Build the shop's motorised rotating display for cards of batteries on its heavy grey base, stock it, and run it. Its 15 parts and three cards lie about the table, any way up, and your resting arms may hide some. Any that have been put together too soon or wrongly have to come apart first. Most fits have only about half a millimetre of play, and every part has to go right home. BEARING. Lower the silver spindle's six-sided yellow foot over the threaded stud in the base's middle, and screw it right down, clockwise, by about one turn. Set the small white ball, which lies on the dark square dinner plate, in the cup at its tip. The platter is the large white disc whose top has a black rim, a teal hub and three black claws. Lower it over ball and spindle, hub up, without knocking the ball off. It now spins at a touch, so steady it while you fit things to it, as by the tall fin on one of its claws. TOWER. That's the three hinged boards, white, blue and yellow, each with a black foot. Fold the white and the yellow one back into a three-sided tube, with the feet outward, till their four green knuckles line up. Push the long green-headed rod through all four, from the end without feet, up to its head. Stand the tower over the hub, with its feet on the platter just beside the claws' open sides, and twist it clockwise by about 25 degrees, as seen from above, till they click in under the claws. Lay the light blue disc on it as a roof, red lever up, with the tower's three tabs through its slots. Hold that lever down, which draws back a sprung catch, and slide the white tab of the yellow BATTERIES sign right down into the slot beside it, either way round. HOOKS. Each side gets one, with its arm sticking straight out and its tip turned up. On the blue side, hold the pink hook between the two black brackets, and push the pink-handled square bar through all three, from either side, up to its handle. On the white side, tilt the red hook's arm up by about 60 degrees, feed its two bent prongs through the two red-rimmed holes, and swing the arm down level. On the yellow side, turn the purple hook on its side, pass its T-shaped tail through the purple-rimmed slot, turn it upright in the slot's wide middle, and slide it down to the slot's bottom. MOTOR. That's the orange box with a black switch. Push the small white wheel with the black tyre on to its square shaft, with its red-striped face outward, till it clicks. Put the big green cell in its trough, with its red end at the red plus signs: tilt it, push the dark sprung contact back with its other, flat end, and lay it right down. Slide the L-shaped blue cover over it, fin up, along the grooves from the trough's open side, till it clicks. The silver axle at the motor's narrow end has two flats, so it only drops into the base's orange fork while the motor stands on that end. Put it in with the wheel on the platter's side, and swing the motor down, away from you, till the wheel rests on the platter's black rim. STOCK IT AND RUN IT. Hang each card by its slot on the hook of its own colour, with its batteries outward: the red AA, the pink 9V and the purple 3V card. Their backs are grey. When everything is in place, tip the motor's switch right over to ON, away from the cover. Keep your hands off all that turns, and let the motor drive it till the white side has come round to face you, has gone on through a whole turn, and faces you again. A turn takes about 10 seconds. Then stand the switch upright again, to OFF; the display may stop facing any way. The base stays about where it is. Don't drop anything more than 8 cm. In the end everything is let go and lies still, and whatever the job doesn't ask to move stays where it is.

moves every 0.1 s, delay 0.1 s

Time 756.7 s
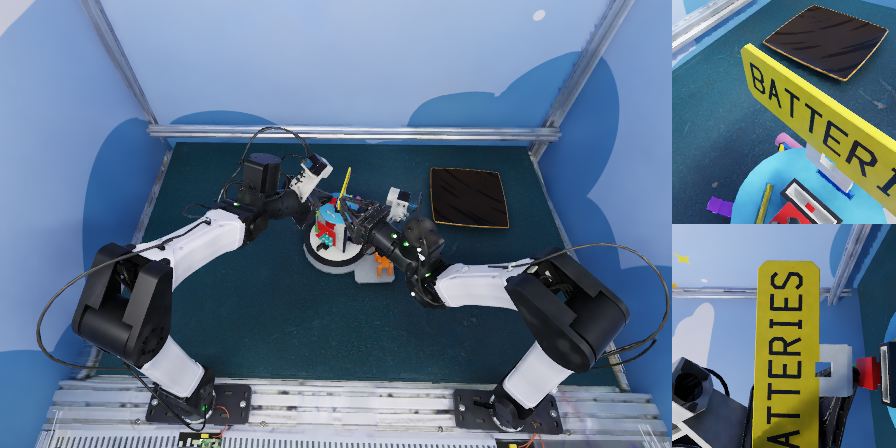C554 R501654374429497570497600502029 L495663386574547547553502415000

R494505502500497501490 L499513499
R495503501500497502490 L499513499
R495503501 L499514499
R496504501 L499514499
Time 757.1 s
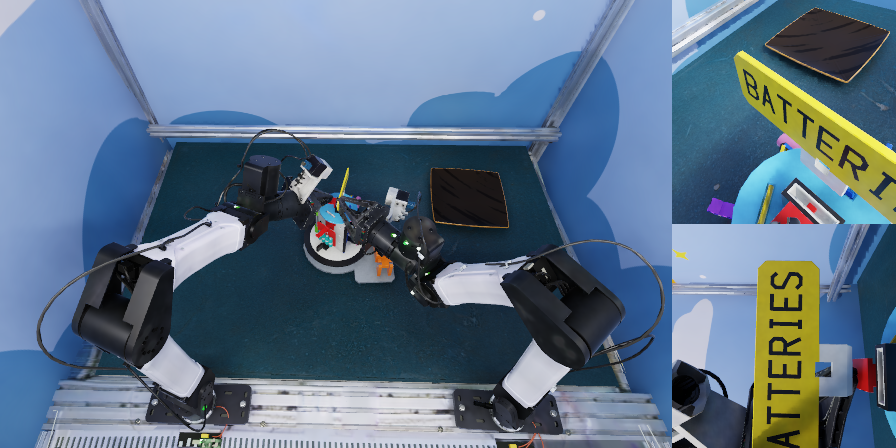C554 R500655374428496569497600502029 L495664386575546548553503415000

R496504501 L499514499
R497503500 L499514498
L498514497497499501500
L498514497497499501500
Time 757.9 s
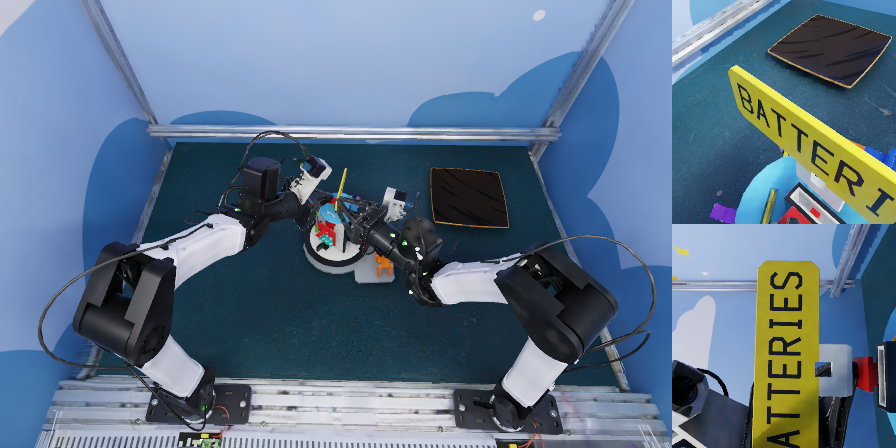C554 R499656374426495568495600502029 L496664386575543550553504416000

L499513496495500502500
L499512496496500502500
L499512496496500502500
L499511496496500502500
L500509496496501501500
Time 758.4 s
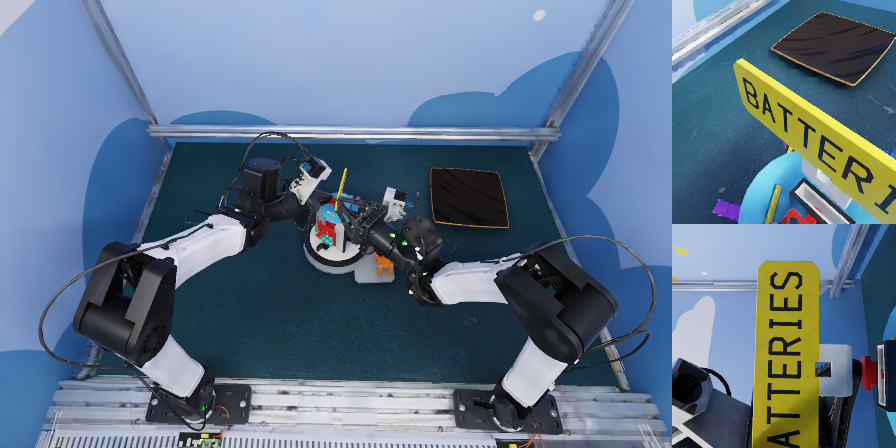C554 R499656374426495568495600502029 L495665387574544551555504416000

L501506496497501501500
L502504495498502500500
L503503495
L503503496
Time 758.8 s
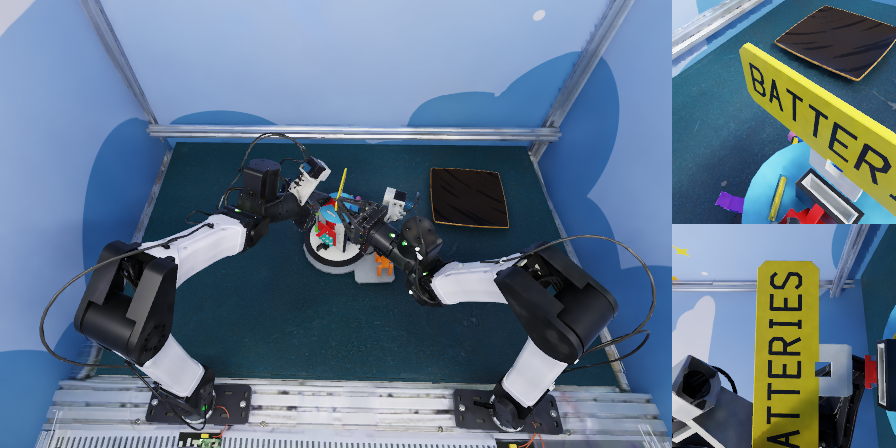C554 R499656374426495568495600502029 L494666387573545551556504417000

L503503496
L503503496
L503503496
L503503496
L503503496
L503503496
L503503496
R500502500 L503502496
R500503500 L503503496
R499504500 L503503496
R499504499 L503503496
R499504499500499501490 L503503496
R500503499 L503502496
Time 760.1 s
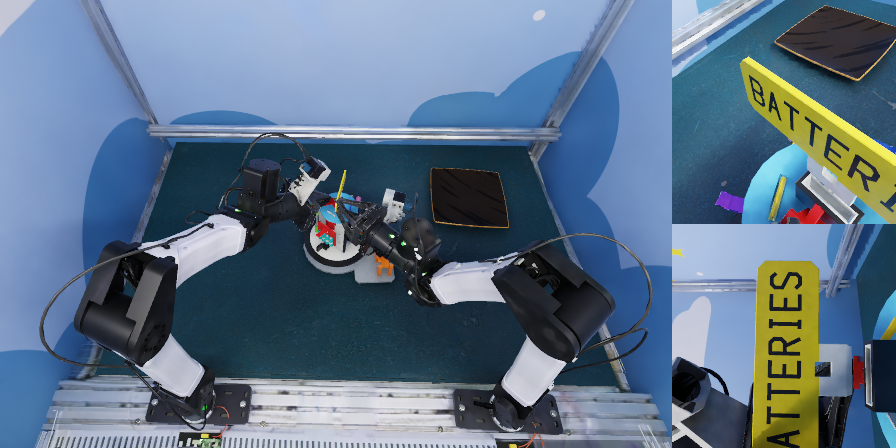C554 R499657375426496568496600501029 L494666387573545551556504417000

R500502499 L503502496
R500501497 L503503496
R500500497 L503503496
R500501497 L503503496
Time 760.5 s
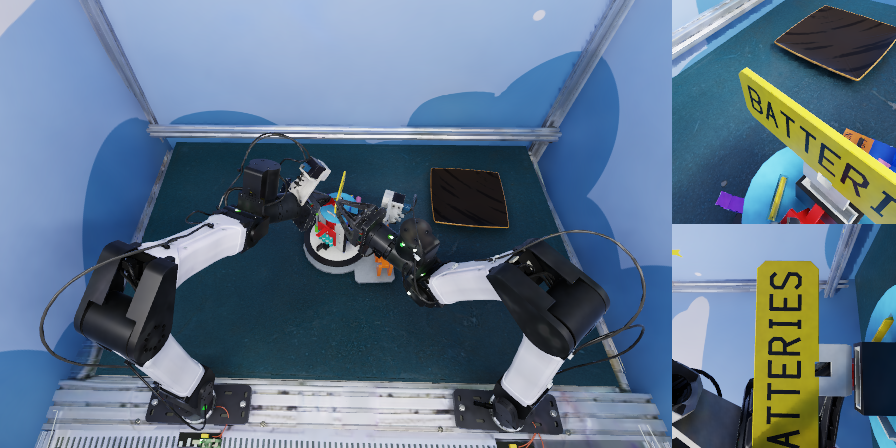C554 R499658375426496568496600501029 L494666387573545551556504417000

R500502497 L503502496
R500502497 L503502496
R501501497 L503503496
R501500497 L503503496
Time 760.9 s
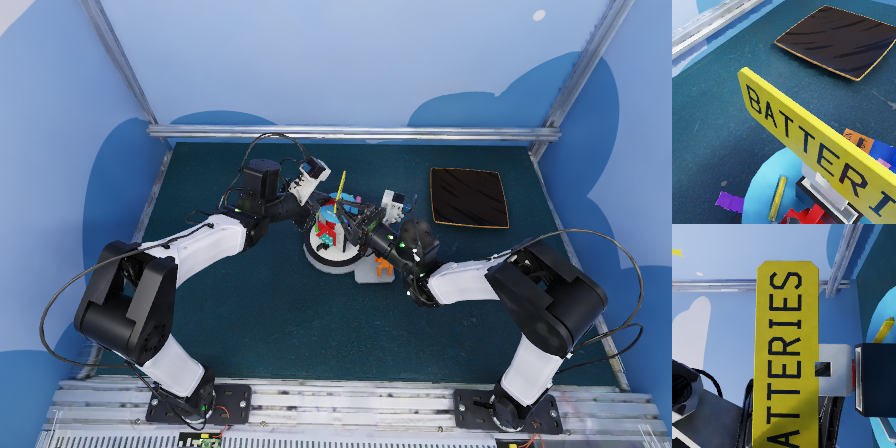C554 R499658375426496568495600502029 L494666387573545551556504417000

R501501497 L503502496
R501501498 L503503496
L503503496
L503503496
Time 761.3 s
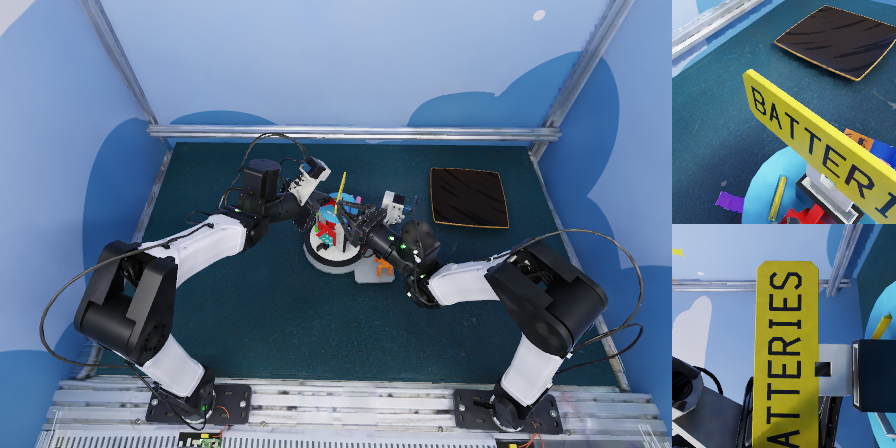C554 R499659374426495567495600501029 L494666387573545551556504417000

L503503496
L503503496
L503502496
L503502496
L503502496
R499500500 L503503496
R499500499 L503502496
R499501499 L503503496
R499501499 L503503496
R499502499 L503502496
R499503499 L503503496
R498504499 L503503496
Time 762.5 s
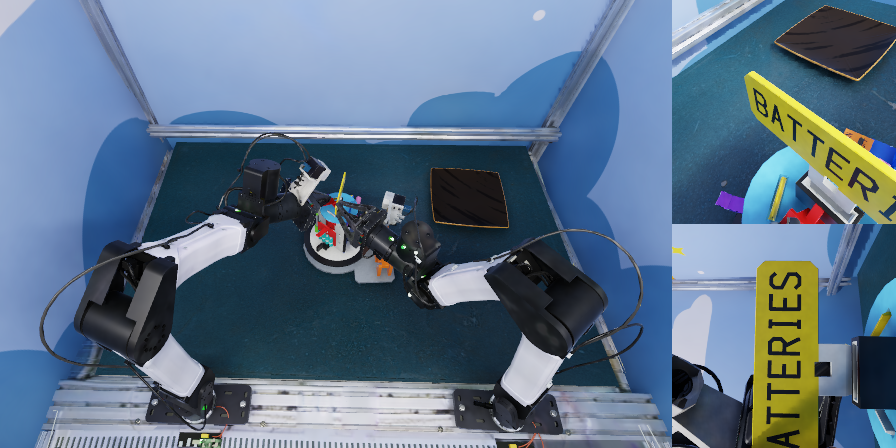C554 R499659374426495567495600502029 L494666387573545551556504417000

R498505499 L503503496
R498506499 L503503496
R498506500 L503503496
R498505500 L503503496
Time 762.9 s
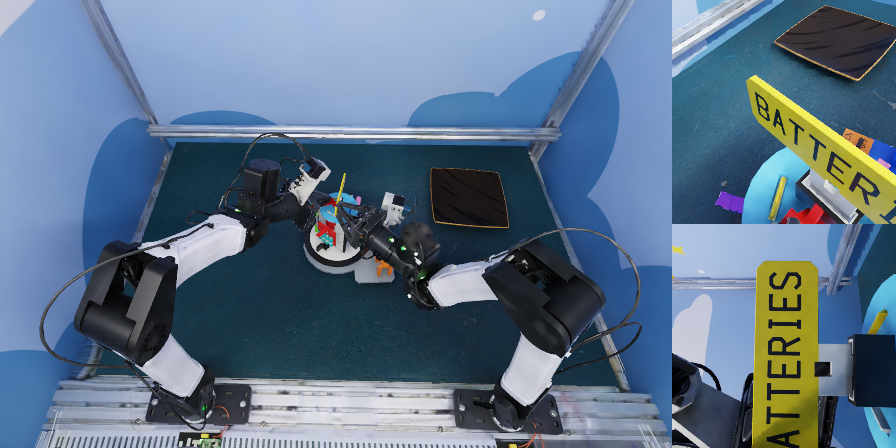C554 R499659374426495567495600502029 L494666387573545551556504417000

R498504500 L503503496
R498503499 L503502496
R499503499 L503503496
R499503500 L503502496
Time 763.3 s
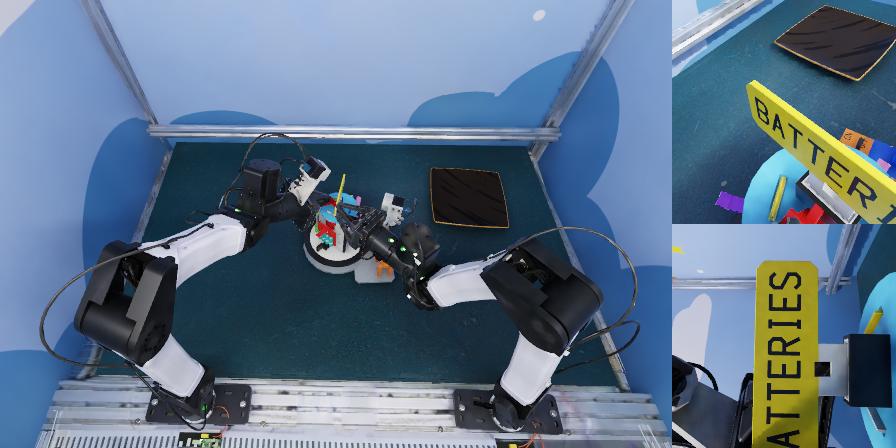C554 R499660374426495567494600502029 L494666387573545551556504417000

R499503500 L503503496
R499503500 L503503496
R500503500 L503503496
R500502500 L503502496
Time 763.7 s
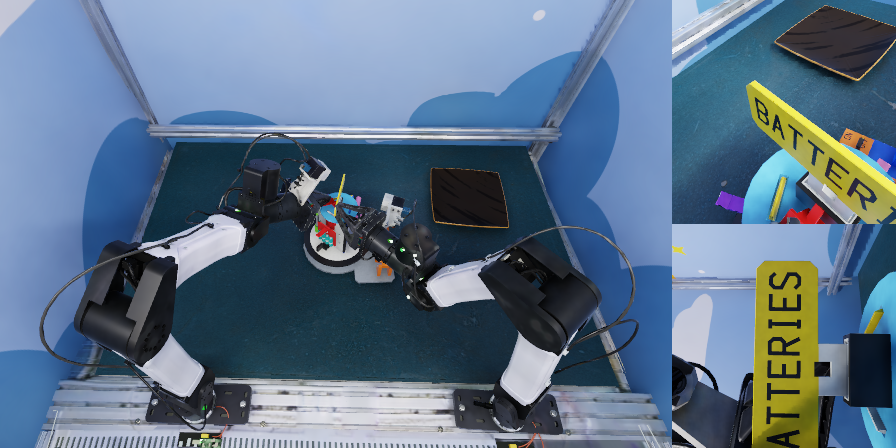C554 R499660374426494567494600502029 L494666387573545551556504417000

R500502500 L503502496
R500502500 L503503496
R500502500 L503502496
R499502500 L503503496
R500502500 L503502496
R500502500 L503502496
R500502500 L503503496
R500502500 L502503496
R500502500 L501505496
L501506497
L500506497
R500502500 L500506497
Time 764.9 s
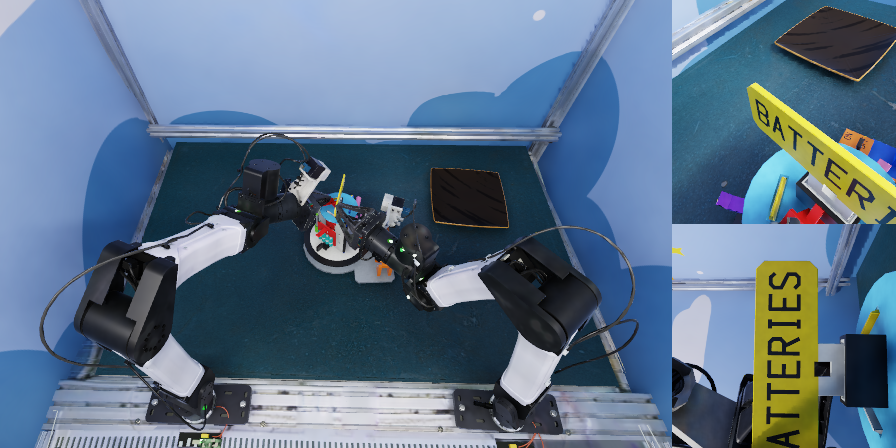C554 R499661374426495567495600501029 L494666387573545551556504417000

R501500501 L500506497
R501500501 L501506497
R502498501 L501506497
R502497501 L500506497
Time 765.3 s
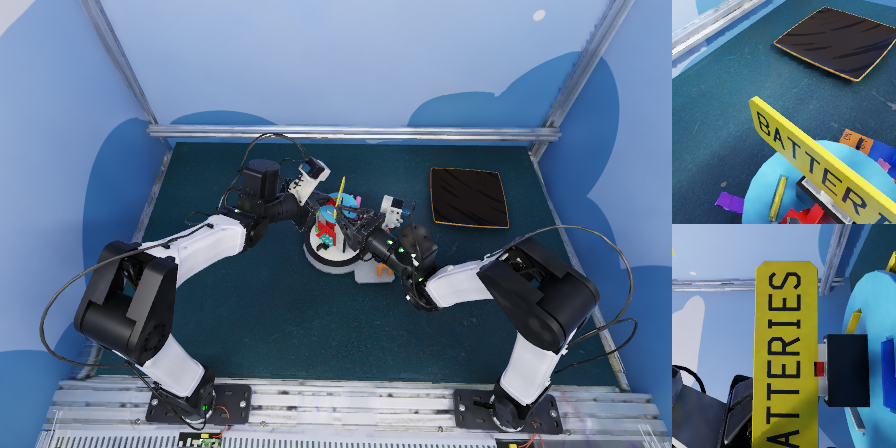C554 R499662374426497567496600500029 L494666387573545551555504417000

R502495501 L500506497
R502495501 L500506497
R502494501 L500506497
R502494501 L501506497
R502494501 L500506497
R501494501 L500506497
R500495500 L500506497
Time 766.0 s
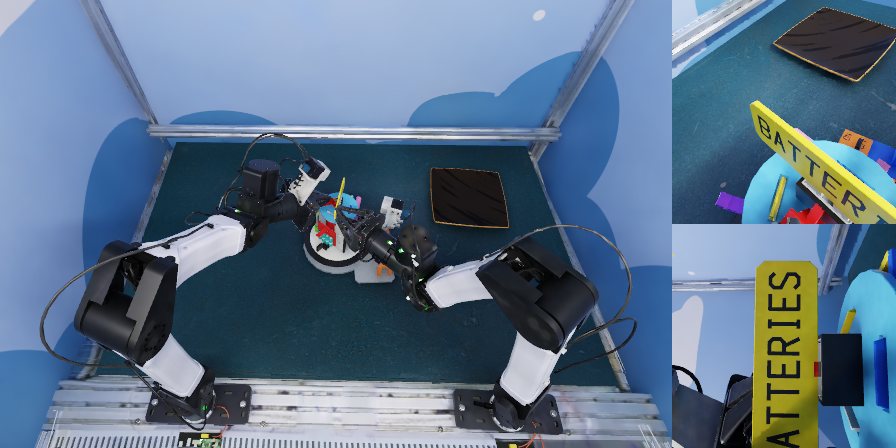C554 R499663374426497567496600500029 L494666387574545551555504417000

R500495500 L500507497
R500497500 L500507497
L501506497
L500506497
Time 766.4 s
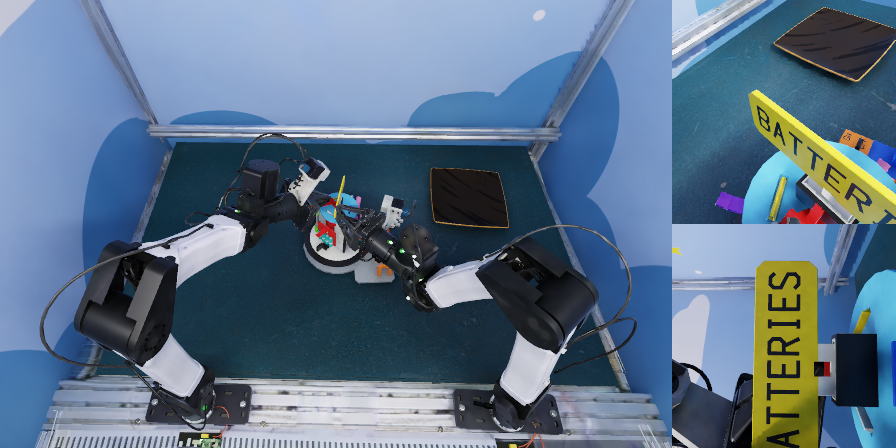C554 R499661374426495567495600502029 L494666387574545551555504417000

L500506497
L501506497
L501506497
R499501500 L500506497
R499503499 L500506497
R499504499 L501506497
R499506500 L500506497
R500506500 L500506497
R500507500 L501506497
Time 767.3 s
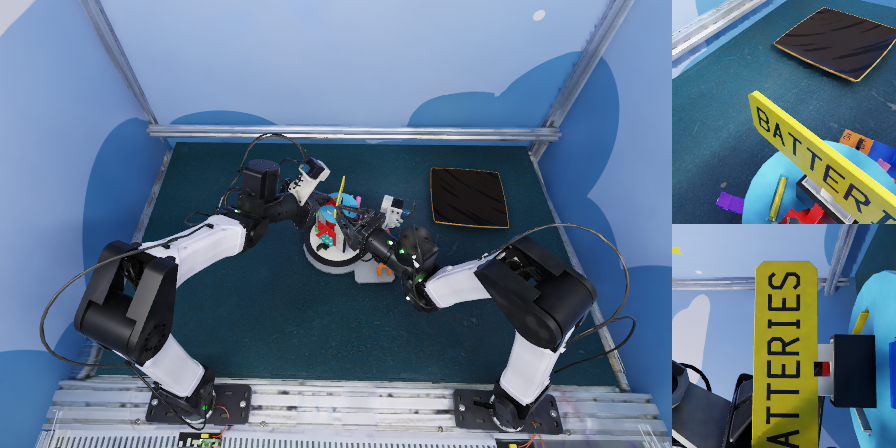C554 R499662374426494567494600502029 L494666387574545551555504417000

R500508500 L501506497
R500507500 L501506497
R500506500 L501506497
R500506500 L501506497
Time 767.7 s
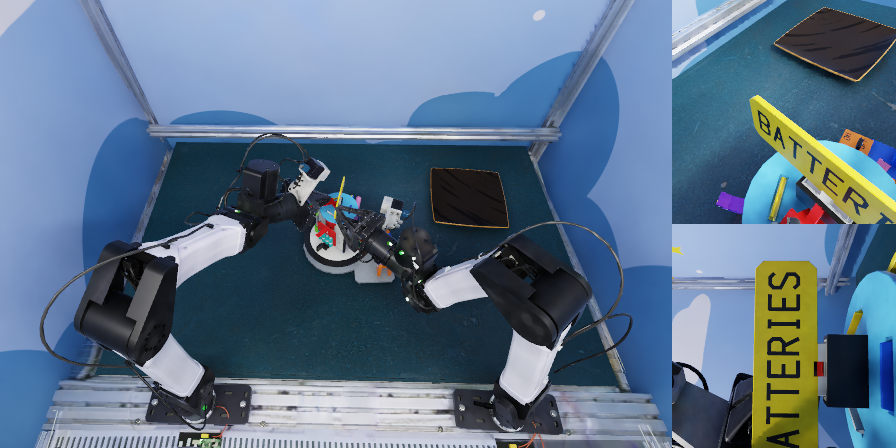C554 R499662374426494567494600503029 L494666387574545551555504417000

R500506500 L501506497
R500506500 L501506497
R500506500 L501506497
R500505500 L501506497
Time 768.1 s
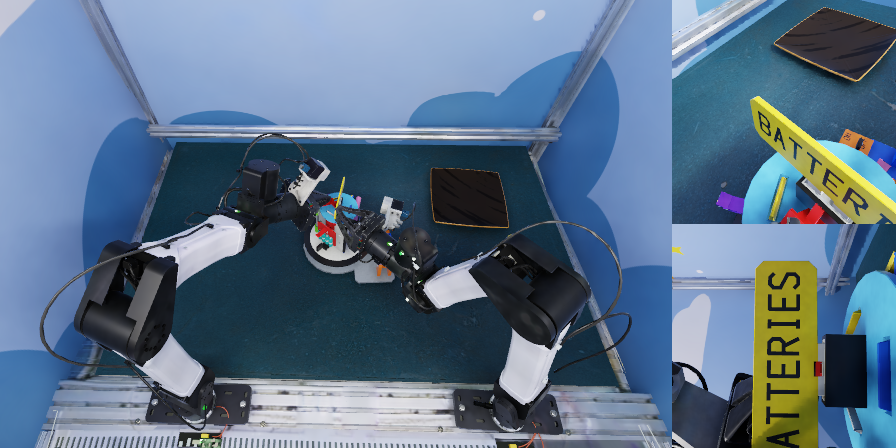C554 R499663374426494567494600502029 L494666387574545551555504417000

R500503500 L501506497
R500503500 L501506497
R500503500 L501506497
R500502500 L501506497
R500502500 L500506497
R500502500 L501506497
R500502500 L501506497
R500502500 L501506497
R500502500 L501506497
R500502500 L501506497
R500502500 L501506497
R500502500 L501505497
R500502500 L501502497498501500500
L501500498
R500502500 L501497498499500500500
R500502500 L501494498
R500502500 L501490499
R500502500 L500487499
L498482498
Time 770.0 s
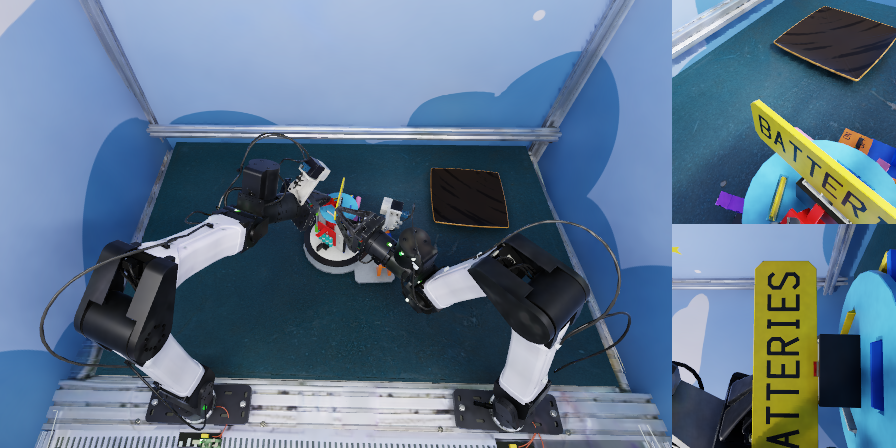C554 R499663374426494567494600502029 L494666387573546550555503417000

L496477497502500499500
L497477497
L495474496504500498500
L494471497505500498500
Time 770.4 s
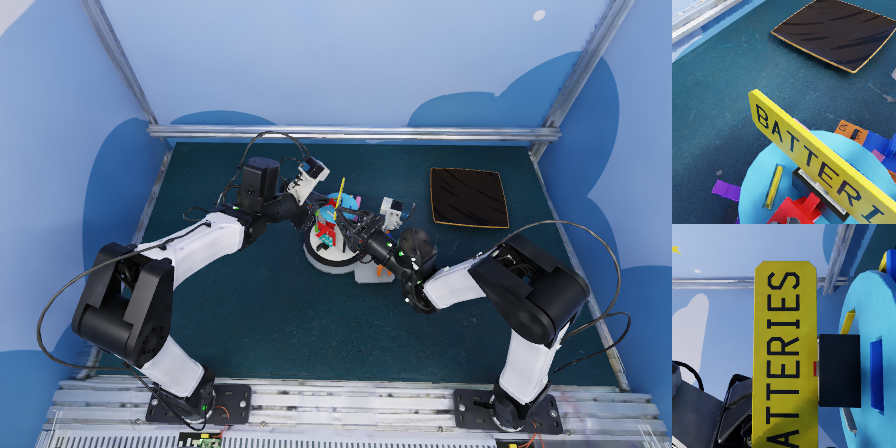C554 R499663374426494567494600502029 L493666386572549549556501417000

L493468497506500497500
L493467498507501497500
L494464501509501496500
L494460504512500496500
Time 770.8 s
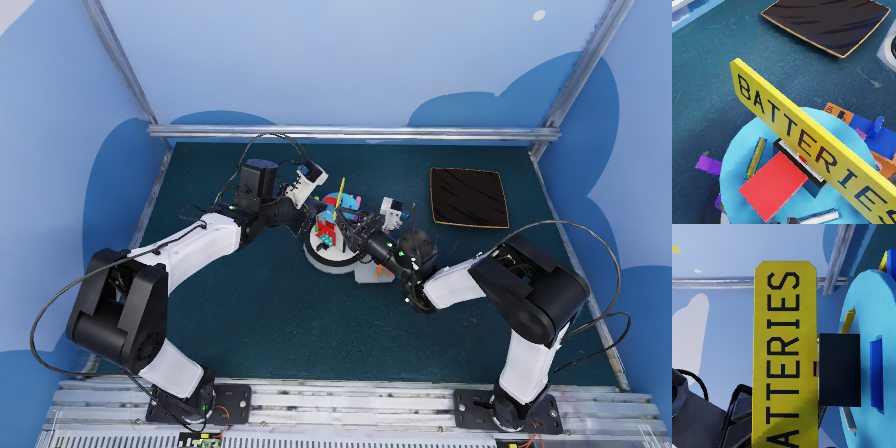C554 R499663374426494567494600502029 L492668382571554544555495416000

L493453507515500495500
L494452509516499495500
L495452511517500495500
L498451512518500494500
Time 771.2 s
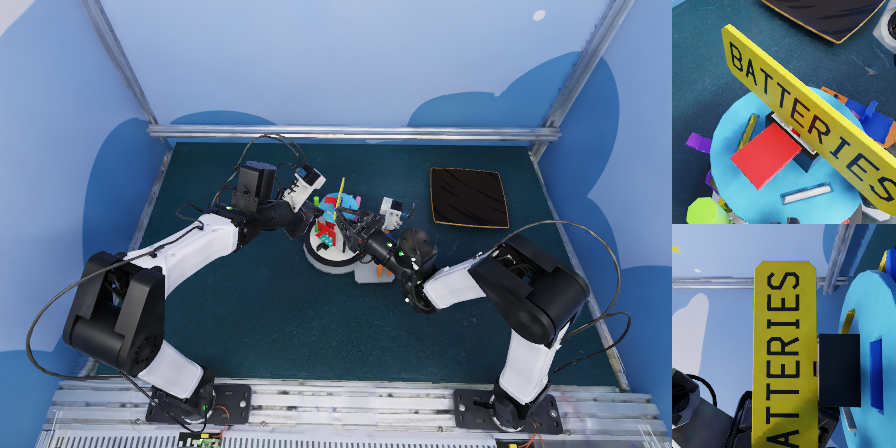C554 R499663374426494567494600502029 L490670380571557542555493417000

L498450513519500494500
L499449514519500494500
L499449515519500494500
L500452514518500494500
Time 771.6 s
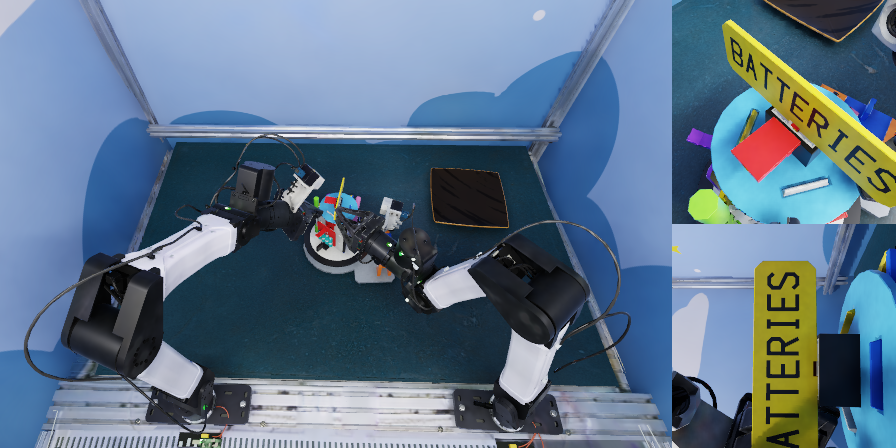C554 R499663374426494567494600502029 L489668380571556543555493417000

L502460514516500495500
L504471512512500496500
L503481509508500497500
L502490506505500499500
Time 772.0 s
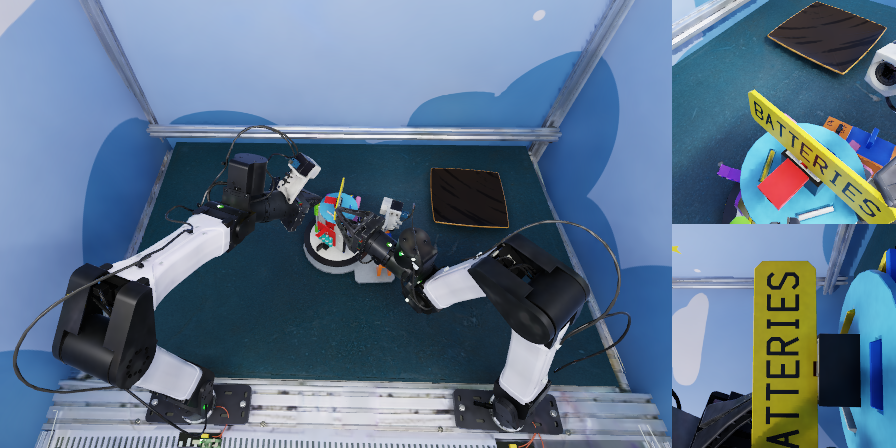C554 R499663374426494567494600502029 L490659382573548548555500416000

L501496503
L500499502
hold
hold
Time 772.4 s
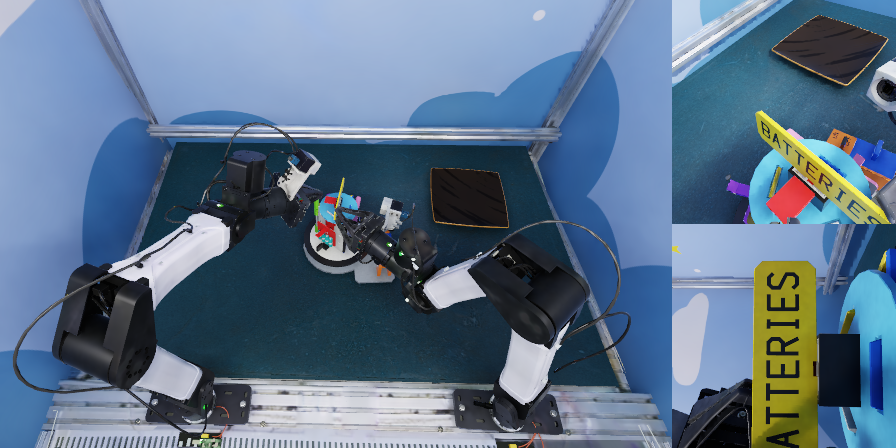C554 R499663374426494567494600502029 L490657383574545550555503416000

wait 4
L500502500
hold
L500502500
L500503500
L499503500
L499503500
L500503500
R500499500500500500514 L500502500
L500502500
R500498500500500500507 L500502499
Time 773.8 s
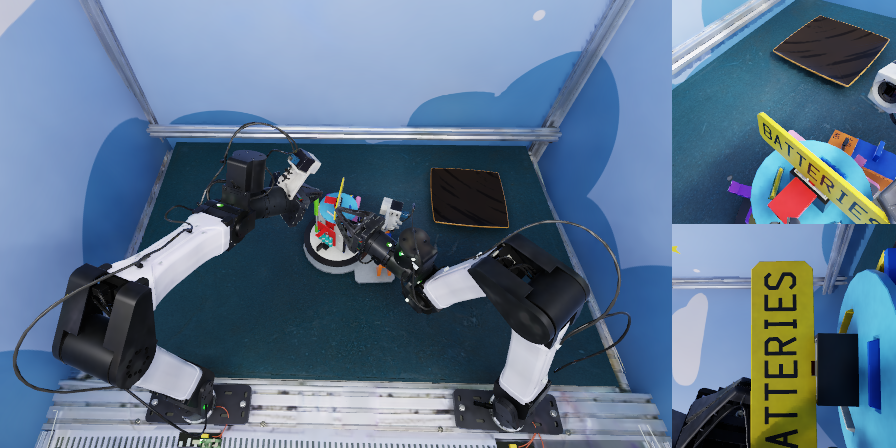C554 R499664374426495567495600502035 L490657383574545550555503417000

R500496500
R500495500
R501495500
R504495499
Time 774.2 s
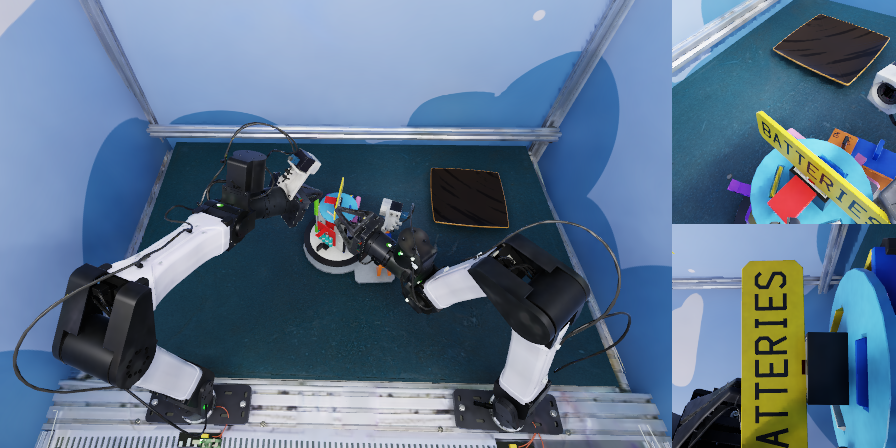C554 R499664374426496567496600501039 L490657383573546550555503417000

R507496498
R512496493
R516494489
R514494491
R512489492503501503500
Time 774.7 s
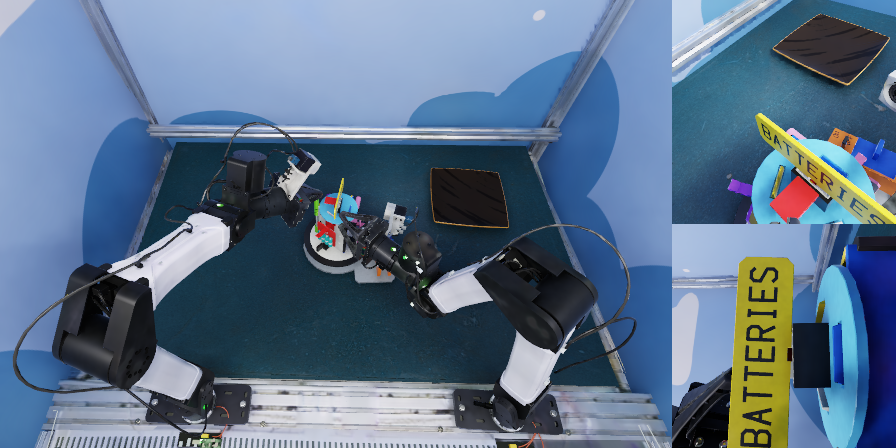C554 R501666371426499567497600498038 L490657383573546550555503417000

R510485492504500504500
R511485491505500504500
R511482492505500504500
R508469494509500507500
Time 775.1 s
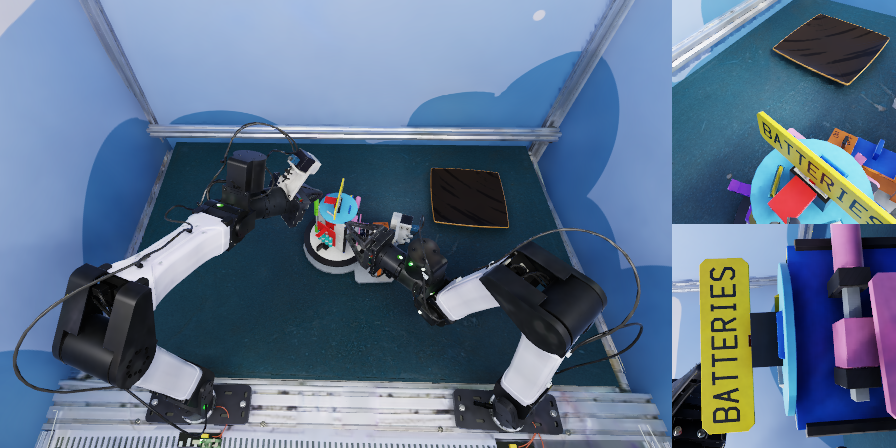C554 R505672368426506567501600492038 L490657383573546550555503417000

R505461497511500509500
R504460497512499509500
R505462496511499509500
R506462495511499509500
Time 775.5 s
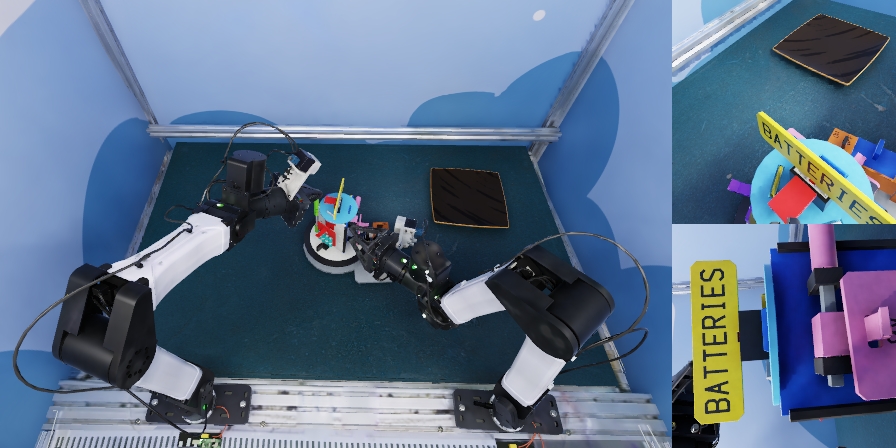C554 R507672367427508568502600491038 L490657383573546550555503417000

R503462496512499509500
R501462498512499509500
R499463499512499509500
R499462499512499509500
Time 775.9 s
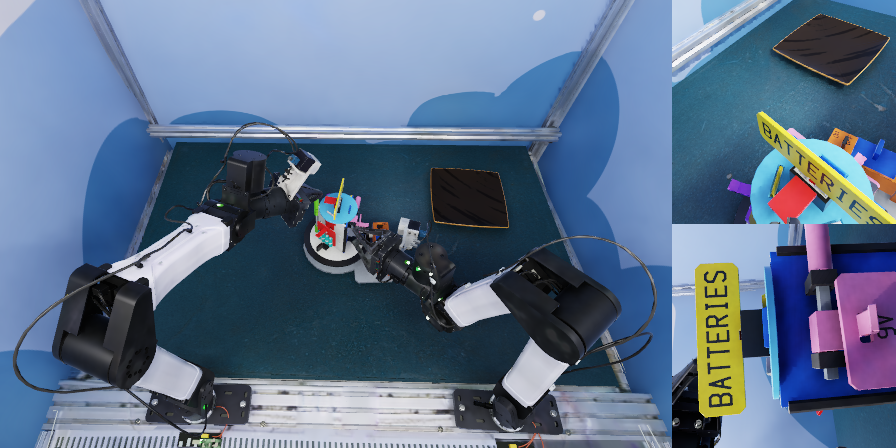C554 R508672366427508568502600491038 L490657383573546550555503417000

R499462500512499509500
R499462500512499509500
R499463500512499509500
R499468500510499508500
R499475500508499506500
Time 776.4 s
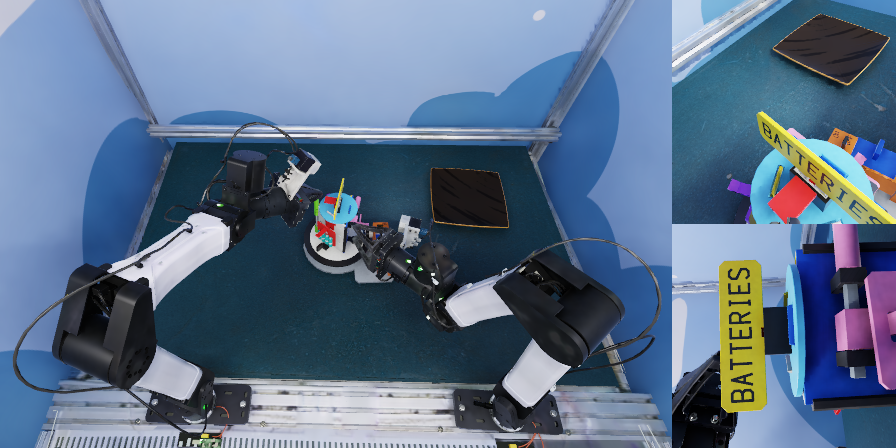C554 R508668366427503568499600495038 L490657383573546550555503417000

R499482500506500504500
R499487500504500503500
R499492501503500502500
R499496501
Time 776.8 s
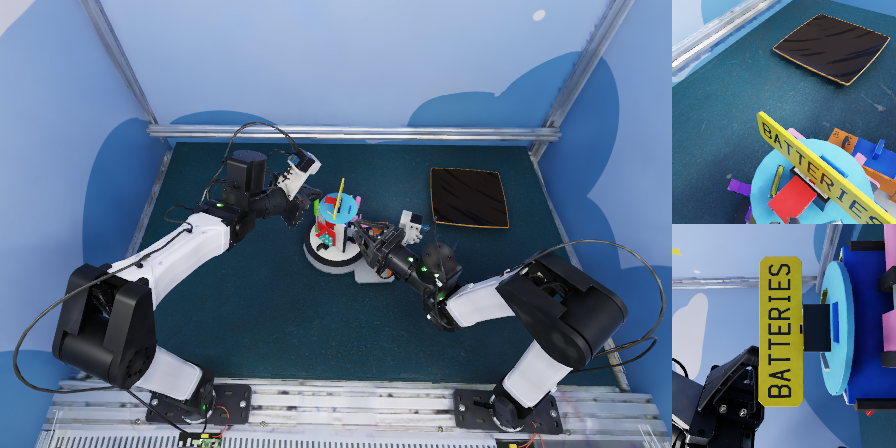C554 R508664365426496567495600500038 L490657383573546550555503417000

R499498501
hold
R499503501
R500504500
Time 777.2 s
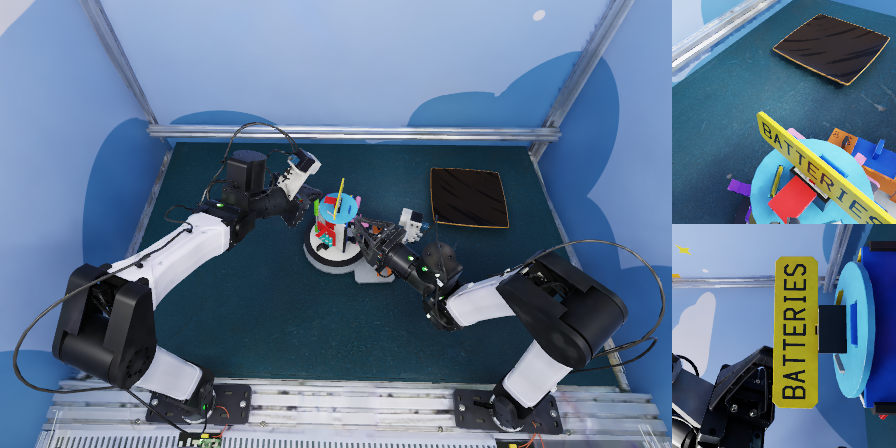C554 R508662366426494567494600502038 L490657383573546550555503417000

R500504500
R500504500
R500504500
R500504500
R500504500
R503504499 L497499498
R506503498 L495498496
R515503495 L484496486500500499500
R523502491500499498500 L473494476500501498500
R526502491506495495500 L460492462502501496500
R524502493512491491500 L455491453503503494500
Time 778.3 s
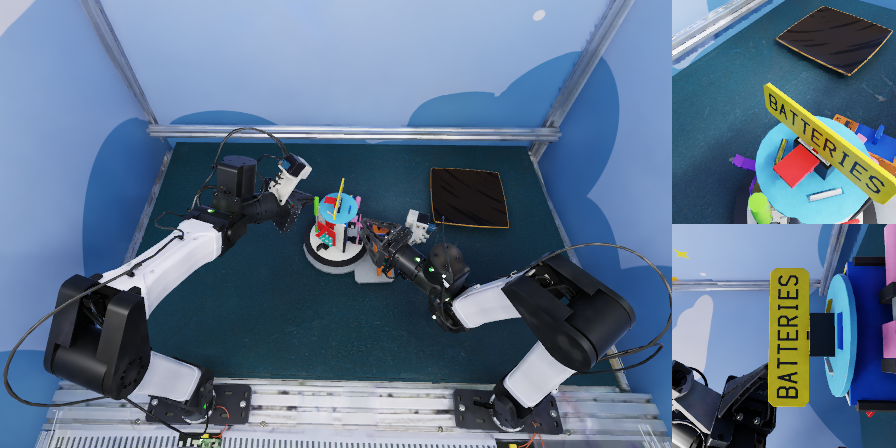C554 R513663365427495568495600502038 L483658380572546551557501418000

R517508498520484485489 L456495448503505493500
R511512499527477480489 L459498448503506493500
R506516501531472476486 L473499457502507494500
R502514501535469475492 L485500465501508495500
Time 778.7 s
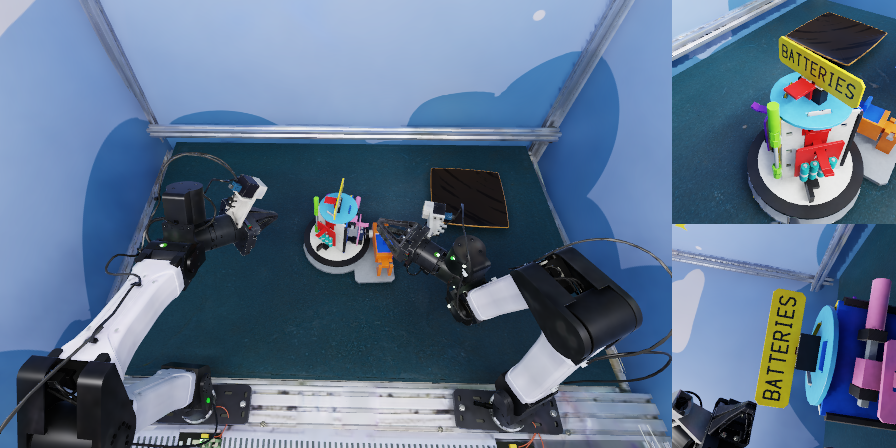C554 R522665369419497559510598519025 L465656367573540556561500420000

R501513499537467474489 L498499477501509497500
R502520497535467473492 L503501485500508498500
R504526497533468473491 L504500490500506498500
R507531497531468473495 L503500492500504499500
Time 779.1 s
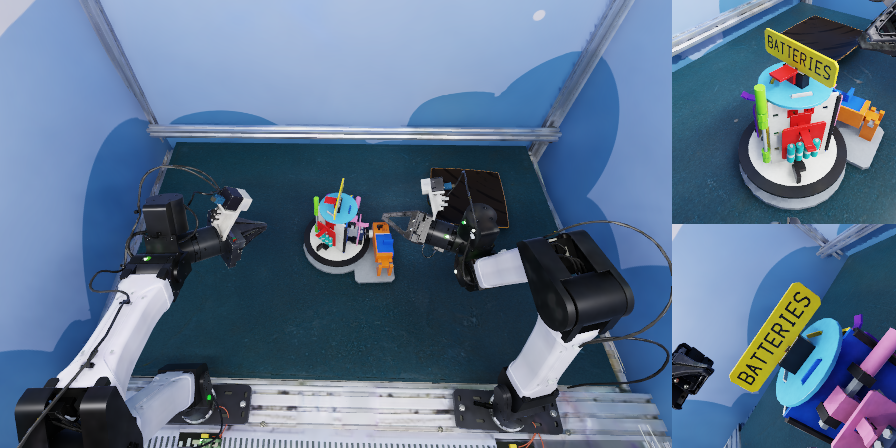C554 R524665374407503536525578558011 L462656362576538553557499418000

R508536497529469473492 L503500494500503499500
R511539496527470472495 L502500494
R513542495527469471500 L502499495
R516542495530468469500 L501499497
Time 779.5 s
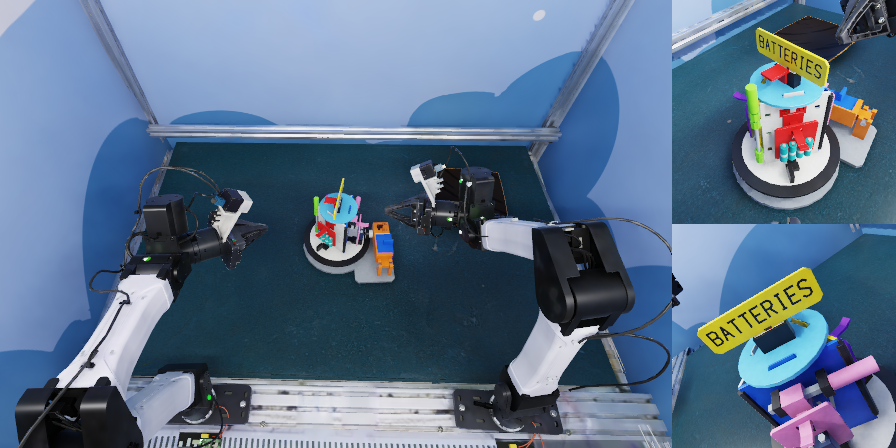C554 R526668380404519518525547584000 L463656361578538551555499417000

R518539493531466468500 L501499498
R518537491533465467500
R518534486527469470500
R517531480519473474500
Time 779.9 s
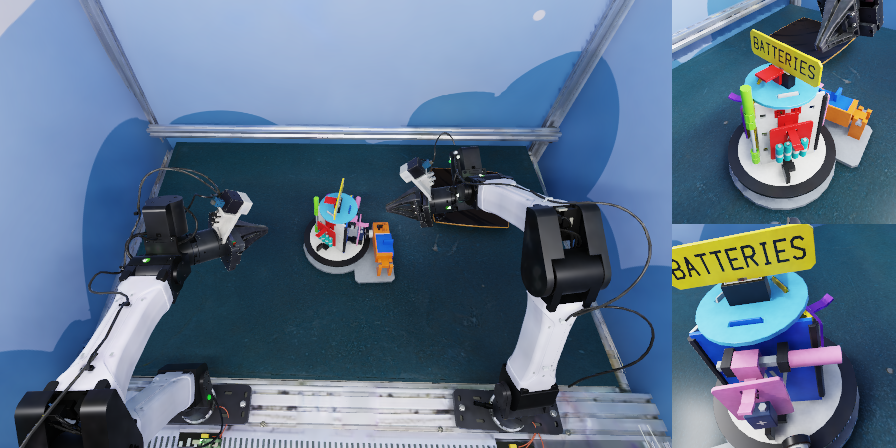C554 R528674386408539508515514598000 L463656360578537550554499416000

R514526475507481482500
R510521473497489489500
R506516478493495494500
R503512485492498497500
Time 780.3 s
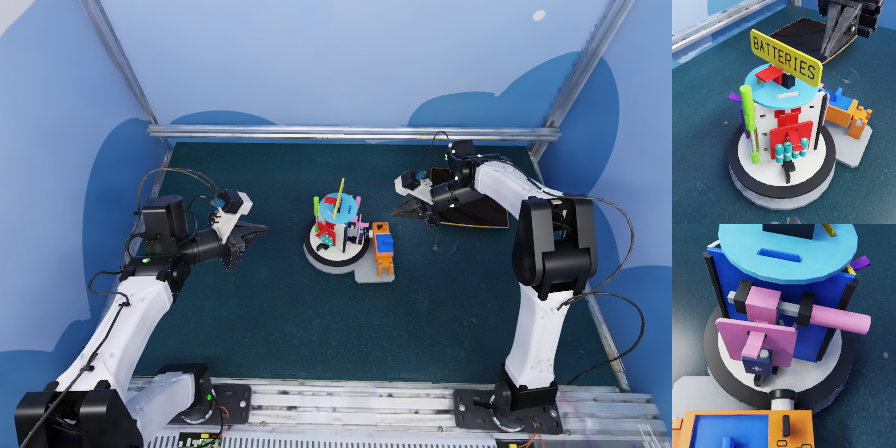C554 R531678383416554500498495600000 L463656360578537550554499416000

R502510488492499498500
R502509488491500498500
R501509489492500498500
R501506492493500499500
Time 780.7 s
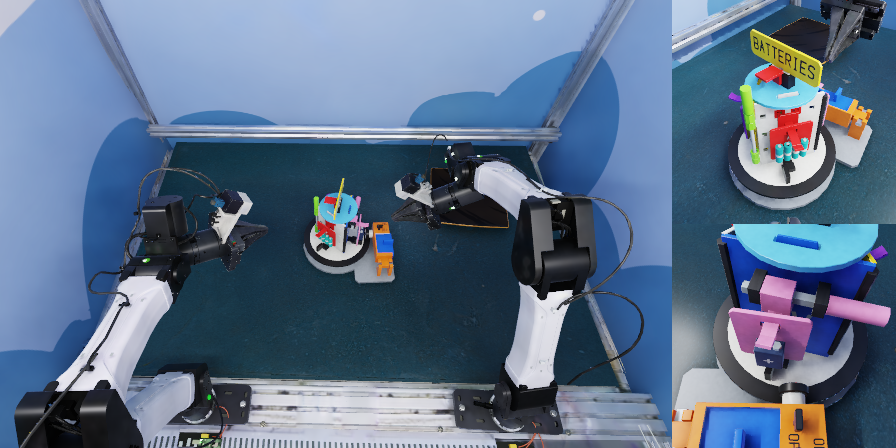C554 R531680382417555498496497600000 L463656360578537550554499416000

R501504495495500499500
R500502497
hold
R500498501
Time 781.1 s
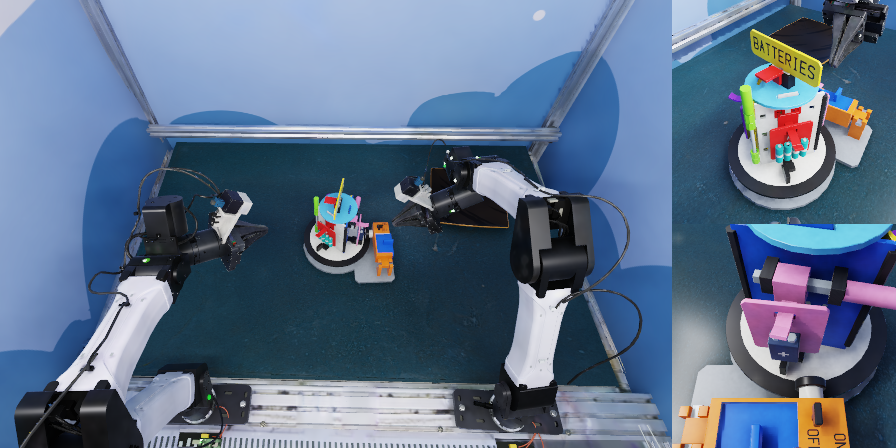C554 R531681380417556495496503600000 L463656360578537550554499416000

R500498502
R500498502
R499498501
R500498502
R500498502
R500498502
R499498501
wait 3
R498501501
R495502501501501501500
R488508500
R481514498
R478519496
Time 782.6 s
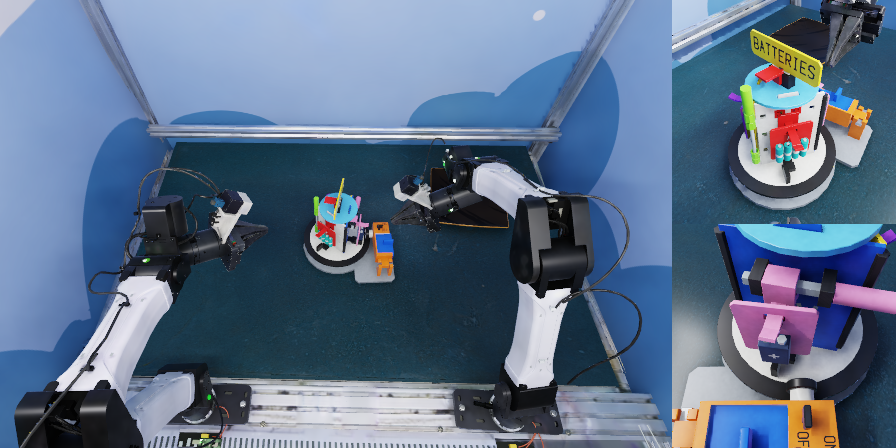C554 R530682381417556496497502600000 L463656360578537550554499416000

R479520497500501500500
R487518500
R493518501
R497513502
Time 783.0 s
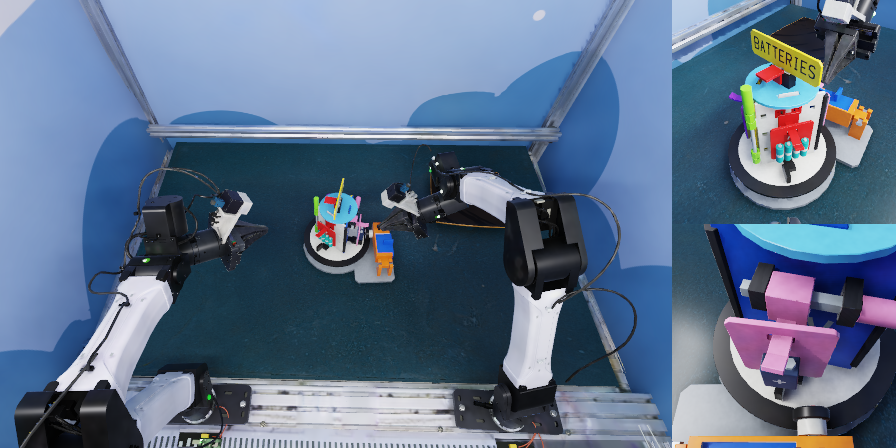C554 R524686380417555496496501600000 L463656360578537550554499416000

R498512501
R500512500
R501511501497501499500
R501509503
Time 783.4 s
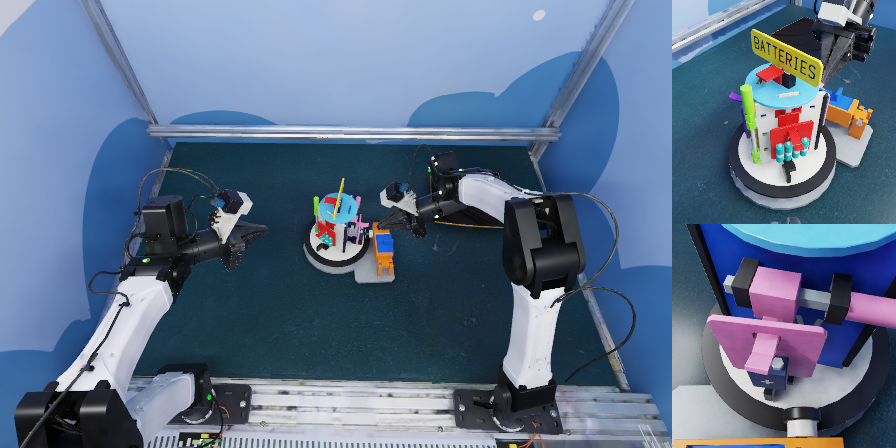C554 R524687381417555498497500600000 L463656360578537550554499416000

R501507506
R500505508
R500505507
R500507505
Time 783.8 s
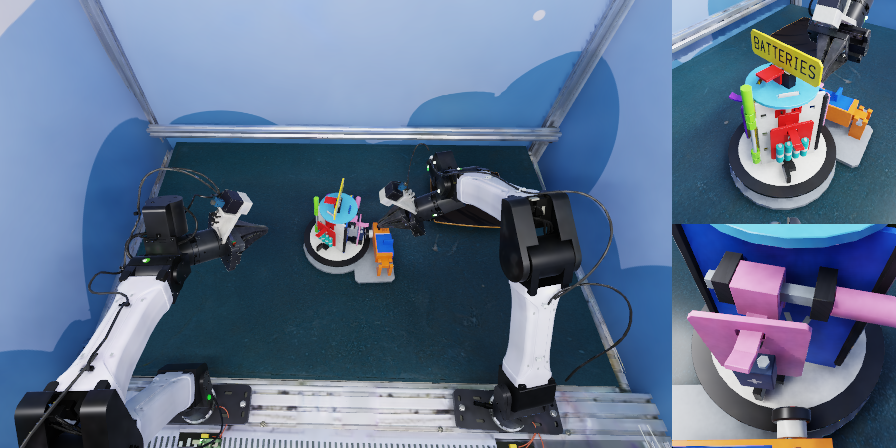C554 R524688384417555498497500600000 L463656360578537550554499416000

R500508504
R500508504
R500509503
R500510502
